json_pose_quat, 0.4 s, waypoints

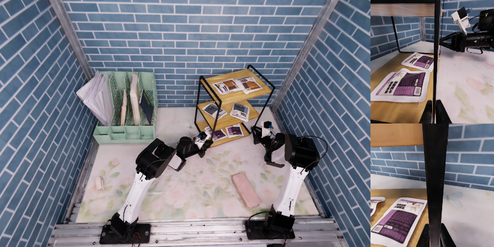R 511 -357 71, 93 36 -9, 36 -93 -2, 12. L 416 -94 70, 45 -89 -10, -89 -45 0, 4. Camera -141 80 898, 64 -4 -77, -3 -100 2
{"right": {"position": [0.511, -0.357, 0.071], "rotation": [0.131, -0.728, -0.129, -0.661], "gripper": 0.012}, "left": {"position": [0.416, -0.094, 0.070], "rotation": [0.351, 0.632, -0.390, 0.571], "gripper": 0.004}}

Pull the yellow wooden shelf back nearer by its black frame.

{"right": {"position": [0.505, -0.359, 0.072], "rotation": [0.137, -0.727, -0.141, -0.658], "gripper": 0.007}, "left": {"position": [0.397, -0.101, 0.072], "rotation": [0.363, 0.629, -0.403, 0.558], "gripper": 0.002}}
